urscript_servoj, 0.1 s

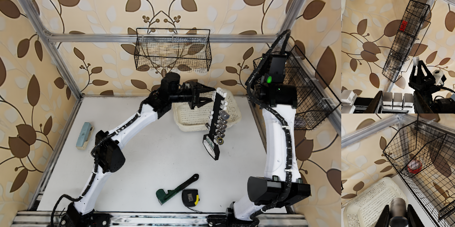R joints -6 91 117 -55 16 23, 422 -393 425, 80 -35 -49, -49 -84 -21, 24. L joints -42 138 140 -9 41 -107, 417 -215 349, 12 -99 -8, 37 -3 93, 40. Camera -116 -59 889, 63 1 -78, 1 -100 -1
servoj([-0.1016, 1.5963, 2.0336, -0.9563, 0.2744, 0.4005]) # right
rq_move(188) # right
servoj([-0.7263, 2.4100, 2.4418, -0.1630, 0.7182, -1.8733]) # left
rq_move(144) # left

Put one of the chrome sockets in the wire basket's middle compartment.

servoj([-0.1153, 1.7406, 2.2411, -1.1019, 0.4307, 0.5244]) # right
rq_move(255) # right
servoj([-0.7194, 2.4108, 2.4526, -0.1749, 0.7310, -1.8712]) # left
rq_move(255) # left
